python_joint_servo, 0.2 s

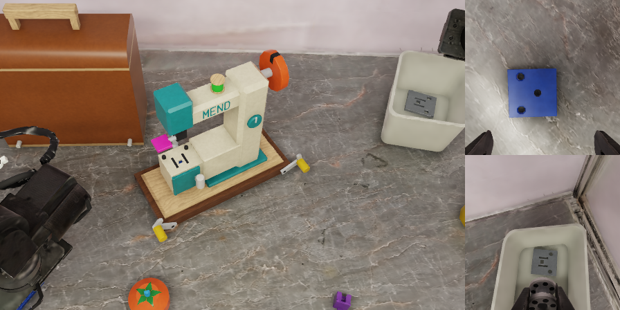R joints -9 115 104 -33 6 5, 550 -407 208, 69 -21 -69, -29 -96 0, 21. L joints -29 73 41 -54 -24 -87, 205 266 71, 24 32 -92, 85 -52 4, 81. Camera -29 0 681, 59 -4 -81, -2 -100 4
right.servo_j([-0.155, 2.012, 1.813, -0.570, 0.098, 0.089])
right.gripper.move(0.021)
left.servo_j([-0.501, 1.272, 0.712, -0.936, -0.412, -1.524])
left.gripper.move(0.081)

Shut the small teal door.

right.gripper.move(0.011)
left.servo_j([-0.477, 1.304, 0.689, -0.935, -0.443, -1.498])
left.gripper.move(0.082)
